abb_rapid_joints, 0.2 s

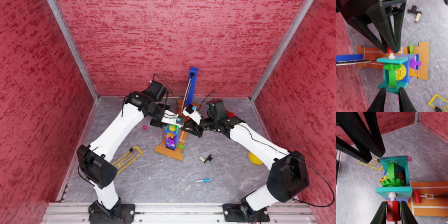R joints 25 90 71 -25 -41 -22, 331 -27 225, 22 82 -53, 93 -34 -13, 18. L joints -31 101 110 -71 17 81, 331 50 271, 24 -48 -84, -84 33 -42, 18. Camera -127 61 893, 64 -1 -77, 0 -100 1
T_ROB_R: MoveAbsJ [25.5,89.8,71.2,-24.6,-40.8,-22.0], vmax, fine, tool0;
T_ROB_R: g_MoveTo 17.7;
T_ROB_L: MoveAbsJ [-30.7,101.0,109.9,-70.6,16.8,80.9], vmax, fine, tool0;
T_ROB_L: g_MoveTo 18.0;

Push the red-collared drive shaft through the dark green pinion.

T_ROB_R: MoveAbsJ [26.7,90.1,73.7,-28.3,-38.2,-21.5], vmax, fine, tool0;
T_ROB_R: g_MoveTo 0.0;
T_ROB_L: g_MoveTo 16.9;
